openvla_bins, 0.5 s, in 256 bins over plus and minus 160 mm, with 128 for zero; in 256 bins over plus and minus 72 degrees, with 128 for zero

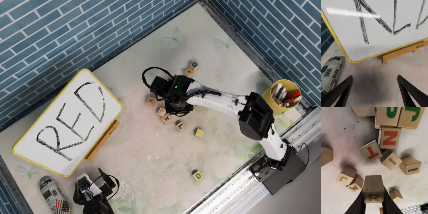R 72 12 1087, 4 29 96, 99 -10 -1, 29. L -266 267 1001, -50 -60 63, 84 -52 17, 94. Camera 1107, -1 -27 -96

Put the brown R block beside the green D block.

128 129 126 128 128 128 0 128 128 128 128 128 128 255
